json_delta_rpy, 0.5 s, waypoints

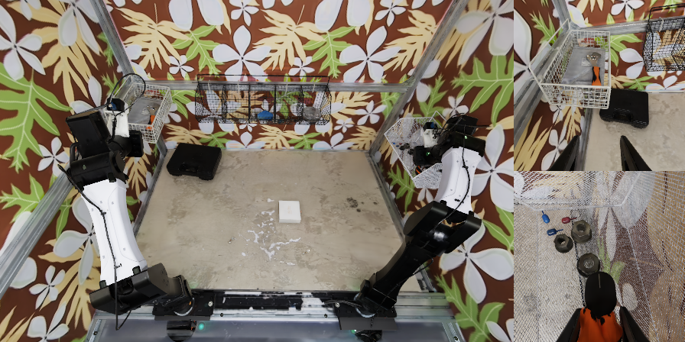R 433 -545 283, 54 -24 -81, -15 -97 19, 36. L 369 428 448, 90 15 -42, 9 -98 -16, 40. Camera -116 60 885, 63 0 -78, 1 -100 0

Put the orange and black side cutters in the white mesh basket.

{"right": {"position": {"x": -1.2, "y": 0.2, "z": 0.4}, "rotation": {"roll": -0.6, "pitch": -0.2, "yaw": -0.1}, "grip": 0.61}, "left": {"position": {"x": 0.2, "y": 0.1, "z": -0.1}, "rotation": {"roll": -0.1, "pitch": -0.1, "yaw": 0.4}}}
